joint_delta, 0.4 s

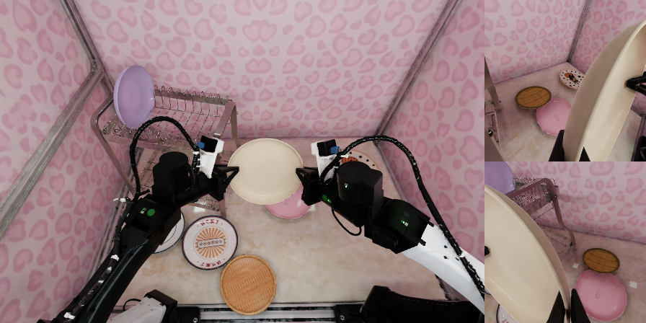R joints 47 62 72 -31 17 17, 275 -83 375, 82 46 -35, 43 -89 -17, 5. L joints -25 61 65 -20 25 -9, 291 90 367, 61 -75 -26, -69 -66 28, 9. Camera -116 64 895, 64 0 -77, -1 -100 -1

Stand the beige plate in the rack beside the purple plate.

R500506505497500497524 L497504499502497497491
